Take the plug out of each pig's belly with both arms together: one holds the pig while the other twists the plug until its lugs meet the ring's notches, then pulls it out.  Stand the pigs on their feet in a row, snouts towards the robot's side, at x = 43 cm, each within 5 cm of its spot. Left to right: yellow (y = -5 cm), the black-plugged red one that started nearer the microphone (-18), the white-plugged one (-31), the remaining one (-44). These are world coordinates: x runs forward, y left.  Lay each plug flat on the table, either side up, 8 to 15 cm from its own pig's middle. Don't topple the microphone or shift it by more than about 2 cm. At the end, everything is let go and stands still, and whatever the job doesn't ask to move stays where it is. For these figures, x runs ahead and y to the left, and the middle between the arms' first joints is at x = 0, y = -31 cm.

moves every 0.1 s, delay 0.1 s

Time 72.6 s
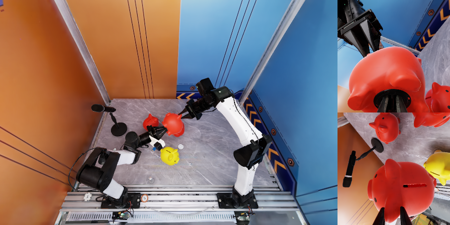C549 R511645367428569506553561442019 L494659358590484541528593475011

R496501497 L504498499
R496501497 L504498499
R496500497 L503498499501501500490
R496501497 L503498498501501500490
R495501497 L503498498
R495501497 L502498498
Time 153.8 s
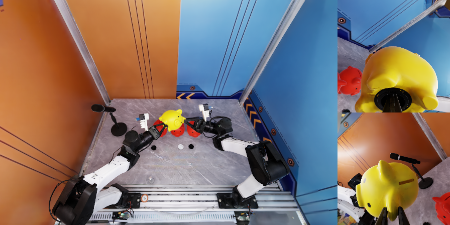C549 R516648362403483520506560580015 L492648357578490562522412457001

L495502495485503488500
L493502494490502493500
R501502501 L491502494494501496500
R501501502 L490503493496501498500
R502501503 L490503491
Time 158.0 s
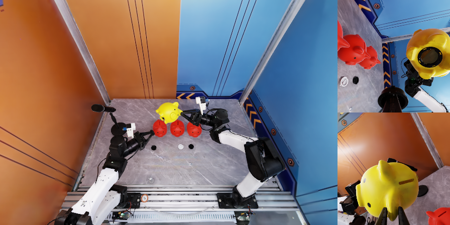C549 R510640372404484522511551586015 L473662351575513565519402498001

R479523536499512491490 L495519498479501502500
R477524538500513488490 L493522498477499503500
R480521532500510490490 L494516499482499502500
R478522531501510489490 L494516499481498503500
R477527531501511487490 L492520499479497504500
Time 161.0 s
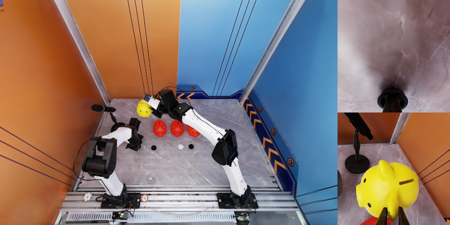C549 R468654391433551554539463584015 L445716359504599514540486591003

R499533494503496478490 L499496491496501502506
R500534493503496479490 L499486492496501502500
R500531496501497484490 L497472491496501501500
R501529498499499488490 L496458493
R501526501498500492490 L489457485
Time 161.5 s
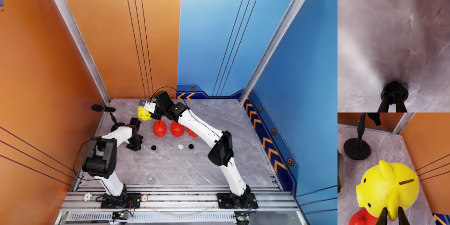C549 R467656388439558554529452583015 L444714356502600510541490591010

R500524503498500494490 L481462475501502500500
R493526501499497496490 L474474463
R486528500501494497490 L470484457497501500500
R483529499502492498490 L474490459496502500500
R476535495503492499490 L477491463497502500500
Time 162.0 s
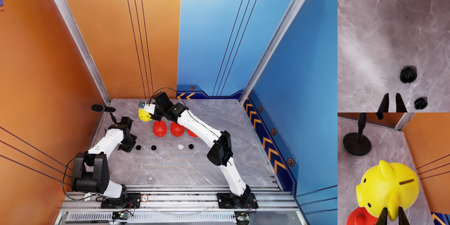C549 R467659389441559554525449583015 L435702347501599512541488591010

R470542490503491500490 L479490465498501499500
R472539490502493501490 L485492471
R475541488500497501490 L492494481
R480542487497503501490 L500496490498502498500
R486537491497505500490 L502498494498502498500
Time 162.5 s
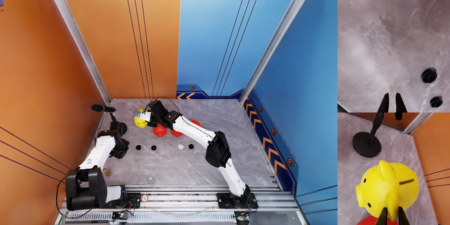C549 R459670384438559551518447583015 L429700339500599512541489591010

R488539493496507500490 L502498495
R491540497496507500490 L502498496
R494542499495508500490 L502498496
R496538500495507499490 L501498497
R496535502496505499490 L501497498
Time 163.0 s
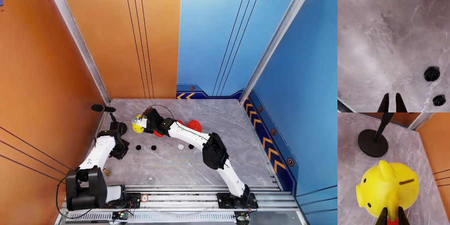C549 R455680380441561553522450584015 L429700338501600510542491590010

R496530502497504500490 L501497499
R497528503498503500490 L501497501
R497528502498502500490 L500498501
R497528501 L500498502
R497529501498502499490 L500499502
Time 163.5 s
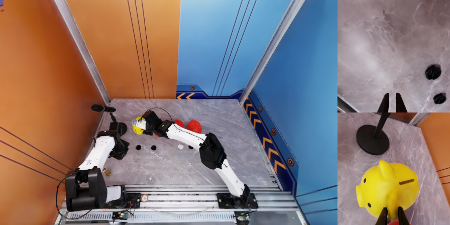C549 R454684381442561554524450583015 L429699337502600509542491590010

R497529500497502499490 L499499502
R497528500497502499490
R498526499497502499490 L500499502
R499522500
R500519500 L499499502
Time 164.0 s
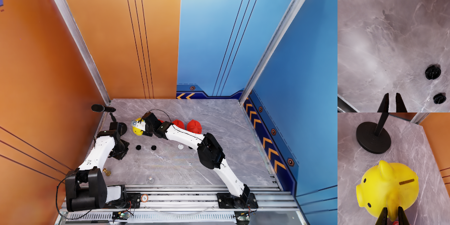C549 R453688381442561554525451583015 L429699337502600509542491590010

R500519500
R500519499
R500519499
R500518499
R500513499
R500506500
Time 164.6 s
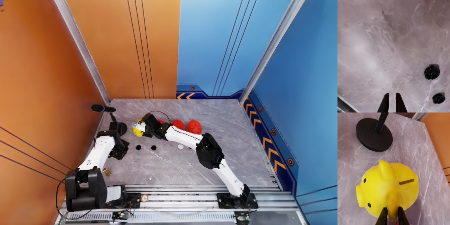C549 R453691381443562553526452584015 L429699337502599510542490590010

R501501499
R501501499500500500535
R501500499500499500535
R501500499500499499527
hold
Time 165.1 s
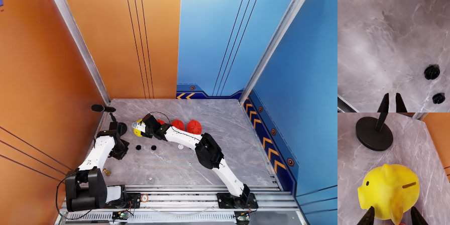C549 R453692381443562554526452584048 L429699337502599510542490590010

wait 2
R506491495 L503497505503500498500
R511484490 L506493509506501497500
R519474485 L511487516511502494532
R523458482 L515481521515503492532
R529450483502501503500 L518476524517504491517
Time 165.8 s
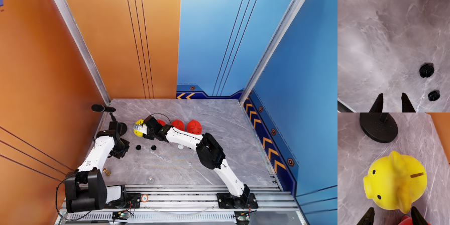C549 R458694378446566552524454585048 L431697340506598517542482589041

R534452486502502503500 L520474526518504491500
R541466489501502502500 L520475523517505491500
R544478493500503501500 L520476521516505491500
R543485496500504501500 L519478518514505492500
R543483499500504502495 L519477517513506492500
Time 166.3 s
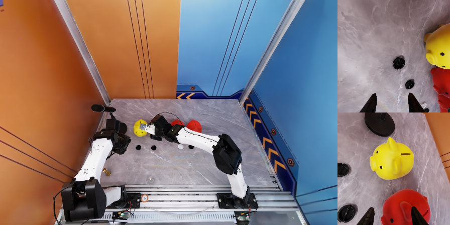C549 R473685371448567552526454585048 L435688348515593535542462582041

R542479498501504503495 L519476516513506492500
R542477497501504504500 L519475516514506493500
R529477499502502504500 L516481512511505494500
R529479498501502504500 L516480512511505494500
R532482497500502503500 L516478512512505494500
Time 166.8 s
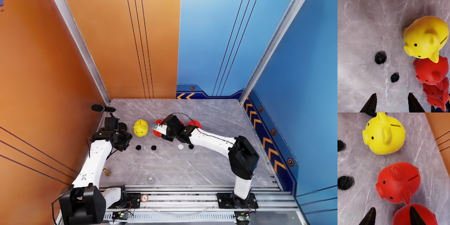C549 R488682370451568555531455584044 L439682351522587544543450576041

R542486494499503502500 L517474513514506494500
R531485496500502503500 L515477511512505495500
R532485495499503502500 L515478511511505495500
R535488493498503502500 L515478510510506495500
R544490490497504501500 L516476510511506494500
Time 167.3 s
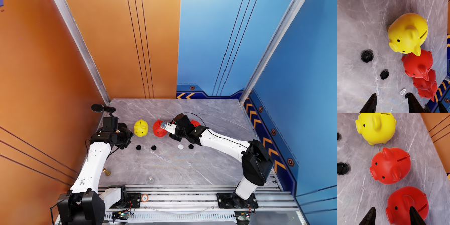C549 R501680368453568556535457583044 L442677354528581552543441569041

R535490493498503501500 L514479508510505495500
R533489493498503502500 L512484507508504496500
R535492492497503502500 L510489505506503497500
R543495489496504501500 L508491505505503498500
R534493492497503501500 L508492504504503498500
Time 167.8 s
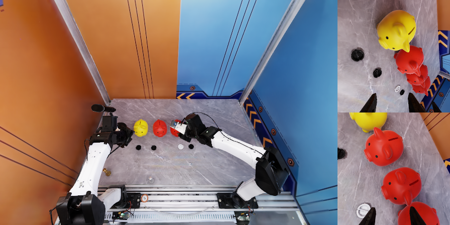C549 R517678367456570557542460581044 L444673355531577555543437564041

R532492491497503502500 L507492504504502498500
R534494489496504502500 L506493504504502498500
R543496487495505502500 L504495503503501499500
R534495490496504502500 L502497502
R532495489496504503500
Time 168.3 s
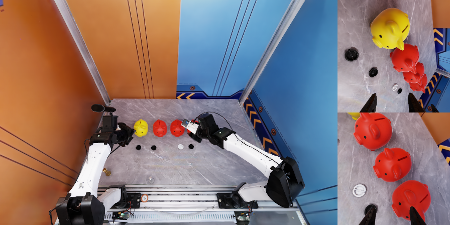C549 R531675365460570559551463578044 L446671356534575557543433561041

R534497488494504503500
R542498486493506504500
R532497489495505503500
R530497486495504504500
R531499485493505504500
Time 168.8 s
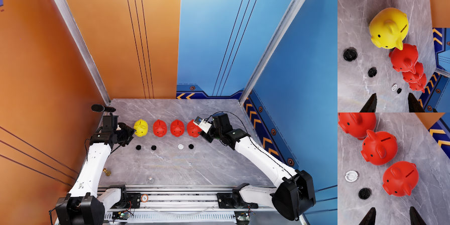C549 R544673363462571559559469575044 L446671356534574558543433561041

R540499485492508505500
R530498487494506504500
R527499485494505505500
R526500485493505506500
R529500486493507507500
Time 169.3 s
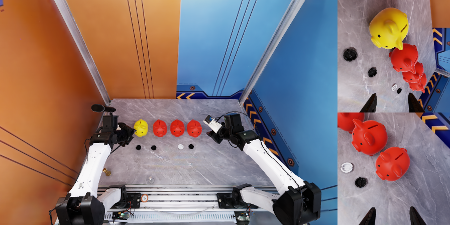C549 R557672361465572560568476569044 L446671356534574558543433561041

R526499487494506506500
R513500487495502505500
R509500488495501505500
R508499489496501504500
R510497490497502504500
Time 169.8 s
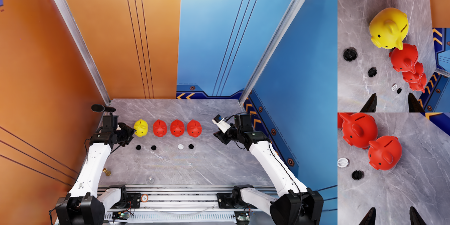C549 R567673359467574558576484563044 L446671356534574558543433561041

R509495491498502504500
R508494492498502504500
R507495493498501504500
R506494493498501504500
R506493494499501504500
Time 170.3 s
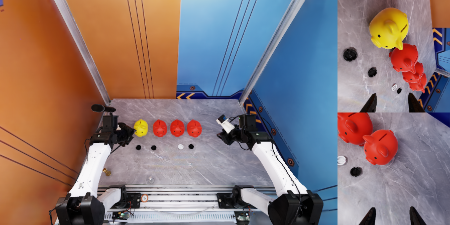C549 R571673358468575558579488559044 L446671356534574558543433561041

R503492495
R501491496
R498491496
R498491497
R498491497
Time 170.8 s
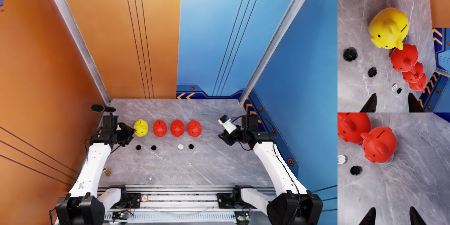C549 R572673357468576557581491558044 L446671356534574558543433561041

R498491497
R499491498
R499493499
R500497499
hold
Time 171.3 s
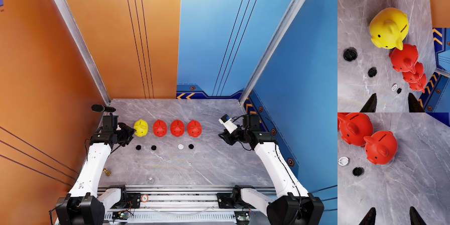C549 R572671357466574558580491559044 L446671356534574558543433561041

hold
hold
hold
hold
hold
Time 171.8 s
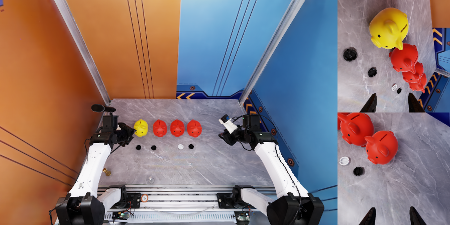C549 R572671356466574557580491559044 L446671356534574558543433561041

hold
hold
hold
hold
hold
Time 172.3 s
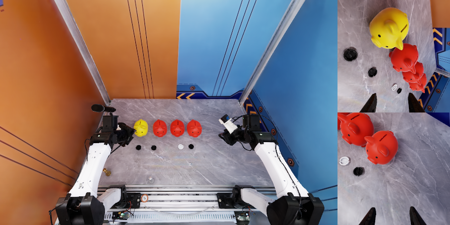C549 R572671356466574557580491559044 L446671356534574557543433561041

hold
hold
hold
hold
hold
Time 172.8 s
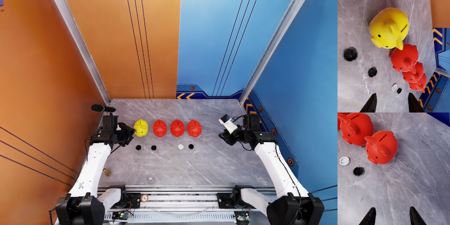C549 R572671356466574557580491559044 L446671356534574557543433561041

done
